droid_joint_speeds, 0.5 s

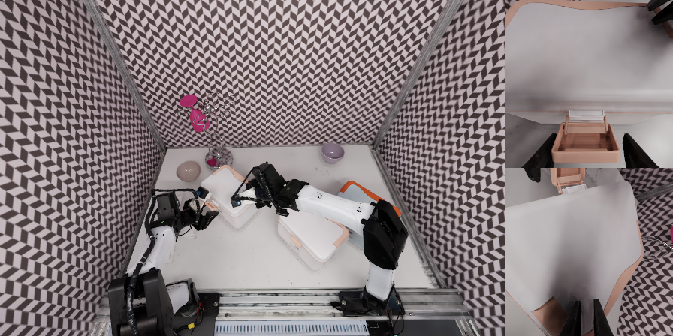R joints 50 109 87 -20 -1 -69, 344 104 171, 46 58 -67, 69 24 68, 10. L joints 12 68 34 -17 43 38, 299 249 123, 59 -57 -57, -68 -73 3, 62. Camera -109 62 878, 63 2 -78, 0 -100 -3

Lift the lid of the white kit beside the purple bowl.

[0.00, 0.00, 0.00, 0.00, 0.00, 0.00, 0.89, -0.28, 0.25, 0.58, -0.72, -0.55, -0.01, 0.34]
